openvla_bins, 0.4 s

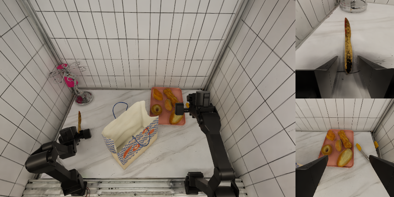R 230 41 784, -3 -18 98, 100 -1 3, 86. L -481 234 972, -24 -21 95, 96 -23 19, 40. Camera 915, 1 -65 -76

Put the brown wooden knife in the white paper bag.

128 128 128 128 128 128 255 127 128 133 128 128 128 120
